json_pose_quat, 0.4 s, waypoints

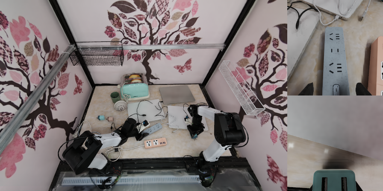R 196 -312 33, -33 -11 -94, 31 -95 0, 42. L 224 48 61, 34 -73 -59, -90 -43 0, 56. Camera -123 63 877, 64 -1 -77, -2 -100 -1
{"right": {"position": [0.196, -0.312, 0.033], "rotation": [0.028, 0.973, 0.154, -0.173], "gripper": 0.042}, "left": {"position": [0.224, 0.048, 0.061], "rotation": [0.240, 0.754, -0.478, 0.381], "gripper": 0.056}}

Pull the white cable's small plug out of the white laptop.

{"right": {"position": [0.201, -0.311, 0.063], "rotation": [0.020, 0.977, 0.154, -0.143], "gripper": 0.058}, "left": {"position": [0.233, 0.026, 0.069], "rotation": [0.237, 0.762, -0.474, 0.372], "gripper": 0.048}}
